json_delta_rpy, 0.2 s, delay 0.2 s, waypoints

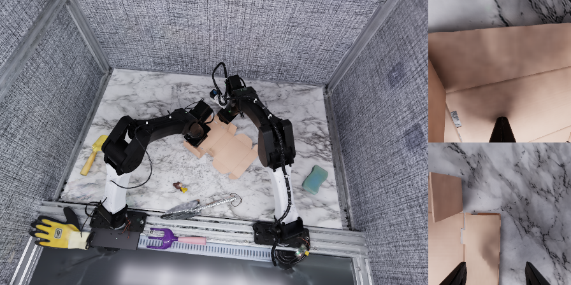R 490 -62 41, 25 26 -93, 82 -57 6, 56. L 374 32 15, 23 -20 -95, 73 -61 31, 0. Camera -106 -50 915, 46 3 -89, 9 -100 2

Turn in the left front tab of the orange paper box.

{"right": {"position": {"x": -13.3, "y": 11.0, "z": -11.9}, "rotation": {"roll": 2.1, "pitch": 2.9, "yaw": -0.2}, "grip": 0.59}, "left": {"position": {"x": -17.4, "y": 12.5, "z": -20.9}, "rotation": {"roll": 3.5, "pitch": 4.5, "yaw": 0.4}}}
